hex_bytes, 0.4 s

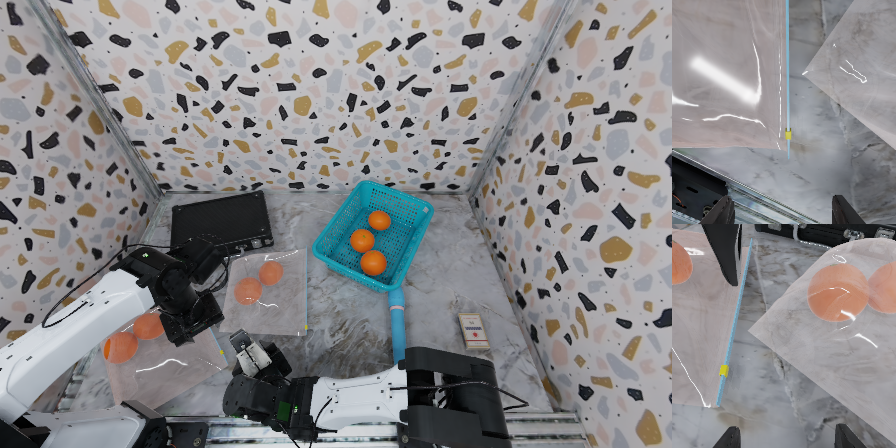R -171 695 207, -52 51 69, 78 -4 62, 49. L -274 656 242, 0 100 -1, 80 1 60, 50. Camera 792, 2 77 64, 100 -2 0

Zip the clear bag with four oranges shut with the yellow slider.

7F480080780080D7FA7948038057FE80080080079A
